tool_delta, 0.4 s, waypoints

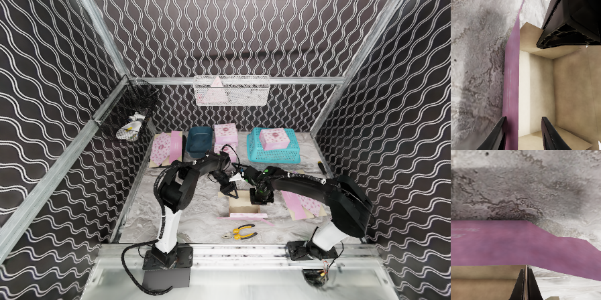R 164 748 271, 2 100 -3, 100 -2 -2, 2. L 53 742 312, 60 67 -43, -2 -53 -85, 39. Camera 799, 0 78 63, 100 0 0

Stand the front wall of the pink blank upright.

R500500500500500500498 L503510490503506501501
